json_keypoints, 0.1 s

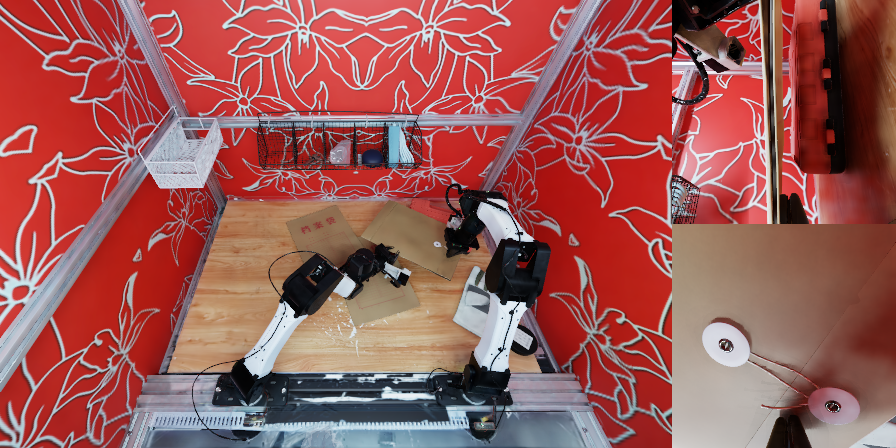R 390 -321 103, -7 19 -98, -13 -97 -18, 0. L 424 -155 83, 56 -82 -2, -2 0 -100, 3. Camera -130 65 881, 65 0 -76, 0 -100 -1
{"right": {"points": [397.9, -343.3, 220.4, 391.0, -310.9, 104.6, 388.3, -330.4, 101.0]}, "left": {"points": [356.4, -56.4, 84.7, 423.9, -155.3, 71.3, 424.5, -155.4, 94.1]}}

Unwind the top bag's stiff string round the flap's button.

{"right": {"points": [396.5, -340.3, 216.7, 386.4, -306.4, 101.6, 383.9, -325.8, 97.8]}, "left": {"points": [356.4, -56.3, 84.7, 424.0, -155.3, 72.8, 424.4, -155.4, 92.8]}}
